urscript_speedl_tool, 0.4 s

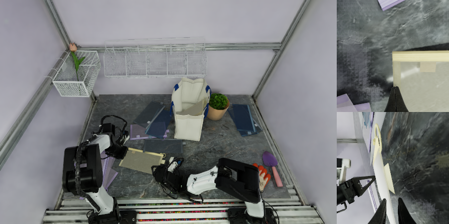R -68 861 324, -57 53 63, 39 85 -37, 19. L -247 884 409, 17 97 16, 94 -11 -33, 0. Camera 900, 0 78 63, 100 0 0

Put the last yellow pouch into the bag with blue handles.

speedl(in_tool([0.000, -0.074, -0.023, 0.24, 0.00, 0.02]), a=5) # right
rq_move(255) # right
speedl(in_tool([0.040, -0.060, -0.173, 0.01, 0.00, -0.01]), a=5) # left
rq_move(255) # left
